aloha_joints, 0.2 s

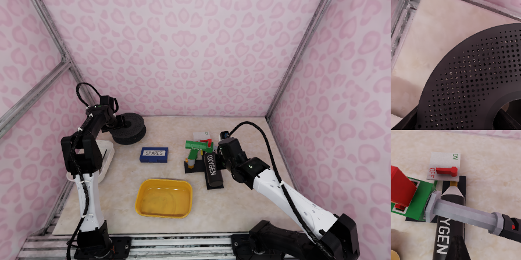R joints 32 66 53 -33 16 16, 307 -172 193, 71 11 -70, 16 -99 1, 1. L joints 7 136 123 -50 -5 -12, 568 392 94, 43 16 -89, 35 -94 1, 78. Camera -105 -28 828, 66 -4 -75, -2 -100 3
[0.127, 2.374, 2.150, -0.868, -0.094, -0.218, 0.84, 0.554, 1.156, 0.924, -0.571, 0.285, 0.276, 0.01]

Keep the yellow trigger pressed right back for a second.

[0.125, 2.363, 2.142, -0.862, -0.099, -0.217, 0.39, 0.554, 1.156, 0.924, -0.571, 0.285, 0.276, 0.17]
